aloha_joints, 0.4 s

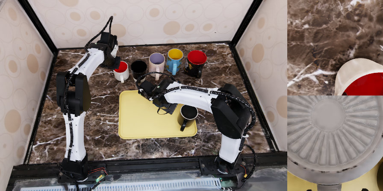R joints 49 109 76 -57 28 87, 285 -97 65, 35 -30 -89, -62 -78 2, 50. L joints -14 132 114 -47 -1 2, 533 176 78, 41 -9 -91, -26 -96 -2, 8. Camera -111 33 837, 51 -1 -86, -5 -100 -2
[-0.240, 2.301, 1.986, -0.827, -0.013, 0.032, 0.08, 0.861, 1.896, 1.330, -1.002, 0.492, 1.527, 0.53]

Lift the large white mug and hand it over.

[-0.239, 2.312, 2.000, -0.844, -0.012, 0.036, 0.00, 0.861, 1.904, 1.329, -0.991, 0.492, 1.515, 0.54]
